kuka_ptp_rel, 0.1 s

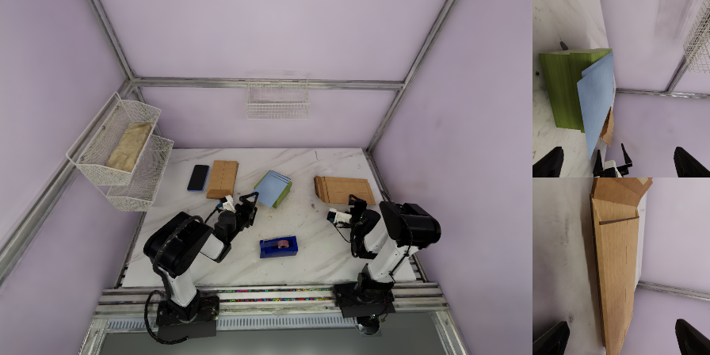R joints -10 102 7 76 -4 -92, 336 -353 55, 93 -11 -34, 34 -2 94, 91. L joints -33 103 23 73 4 -89, 342 61 121, 78 -61 -13, 11 -8 99, 92. Camera -115 77 875, 61 -8 -79, -9 -100 3

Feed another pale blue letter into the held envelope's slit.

R: PTP_REL {A1 0.04, A2 0.35, A3 0.05, A4 0.33, A5 0.08, A6 0.06}
R: GRIP(92.3)
L: GRIP(92.0)
